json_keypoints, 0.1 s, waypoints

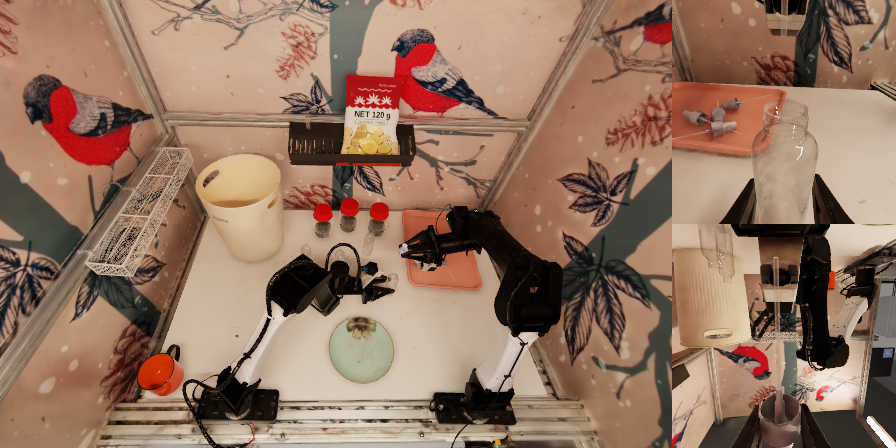R 339 -127 247, -7 97 -23, -100 -7 -1, 25. L 337 -112 60, 8 -100 -6, -100 -8 1, 35. Camera -153 78 916, 66 -1 -75, 1 -100 3
{"right": {"points": [347.3, -243.8, 274.9, 361.7, -125.7, 247.6, 316.9, -128.9, 247.3]}, "left": {"points": [327.6, 7.4, 66.9, 309.1, -114.2, 60.0, 364.3, -109.9, 59.7]}}

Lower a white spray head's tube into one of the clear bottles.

{"right": {"points": [343.2, -243.1, 257.7, 352.1, -124.6, 235.6, 322.4, -126.1, 235.3]}, "left": {"points": [327.6, 7.9, 68.7, 319.2, -112.8, 60.7, 353.4, -110.3, 60.7]}}
